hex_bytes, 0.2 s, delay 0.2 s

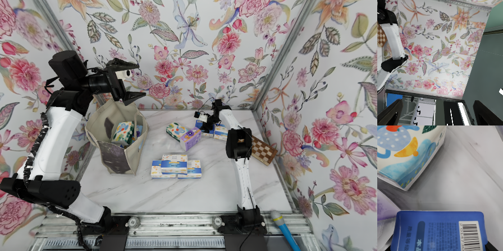R 80 747 610, -62 77 18, 18 -8 98, 78. L -168 269 415, 99 1 16, -2 -99 16, 94. Camera 793, 0 77 64, 100 0 0

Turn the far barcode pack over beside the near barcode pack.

90B87C6FF7998667523FE7FF8018008017FA7FC00A
